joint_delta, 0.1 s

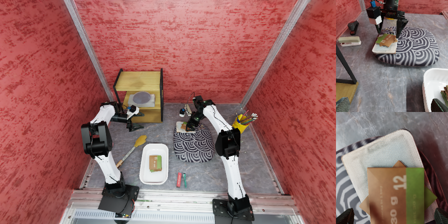R joints 22 140 134 -73 -19 -48, 450 -55 96, 3 36 -93, 96 -28 -8, 86. L joints 17 108 86 -76 69 99, 362 249 205, 22 -91 -36, -97 -23 -1, 87. Camera -118 13 883, 64 10 -76, 14 -99 -1

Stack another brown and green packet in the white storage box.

R502507497524484491501 L500500500500500500501
